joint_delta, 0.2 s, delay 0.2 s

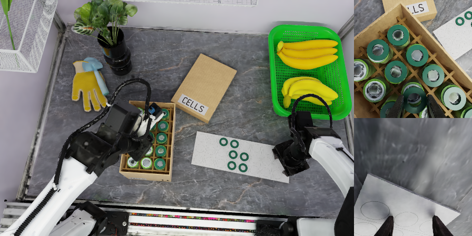R joints 2 90 48 -54 0 67, 216 -298 18, -10 0 -100, -91 -41 9, 50. L joints -28 66 59 -52 7 12, 244 151 175, 37 -34 -86, -67 -74 1, 30. Camera 43 53 901, 34 2 -94, 6 -100 0

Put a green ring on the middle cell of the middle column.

R502503497499498504501 L498483493515499504496
